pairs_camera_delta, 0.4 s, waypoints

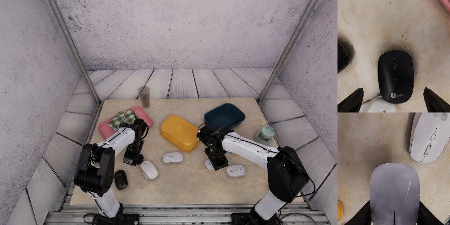R 234 248 859, 17 60 78, 35 71 -61, 55. L -183 230 912, -14 62 77, 21 -75 63, 85. Camera 885, -1 -66 -75

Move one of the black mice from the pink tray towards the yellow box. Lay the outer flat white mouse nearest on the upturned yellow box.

R: position x=+0 y=+0 z=+0 grip=-40 | L: position x=-2 y=+19 z=+26 rotation rx=-0.1 ry=-0.5 rz=+0.6 grip=+1
